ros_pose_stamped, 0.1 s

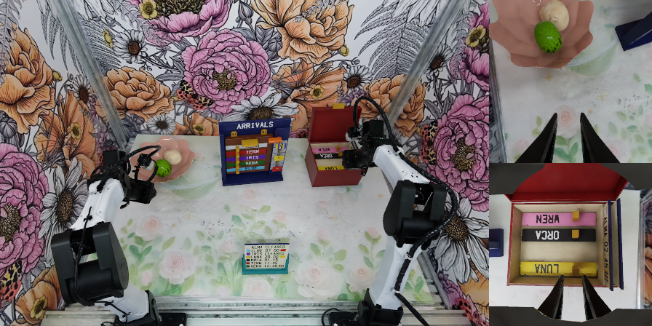R 511 -348 128, 51 4 -86, 8 -100 1, 27. L 367 357 135, 48 -17 -86, -24 -97 6, 29. Camera -140 58 887, 65 -2 -76, -1 -100 2
right_pose: {position: {x: 0.5106, y: -0.3484, z: 0.1283}, orientation: {x: -0.964, y: -0.039, z: -0.263, w: 0.008}}
right_gripper: {position: 0.0270}
left_pose: {position: {x: 0.3669, y: 0.3569, z: 0.1351}, orientation: {x: 0.958, y: -0.109, z: 0.256, w: 0.060}}
left_gripper: {position: 0.0290}

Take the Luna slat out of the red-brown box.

right_pose: {position: {x: 0.5124, y: -0.3489, z: 0.1323}, orientation: {x: -0.962, y: -0.039, z: -0.271, w: 0.007}}
right_gripper: {position: 0.0278}
left_pose: {position: {x: 0.3846, y: 0.3815, z: 0.1438}, orientation: {x: 0.960, y: -0.054, z: 0.275, w: 0.012}}
left_gripper: {position: 0.0303}
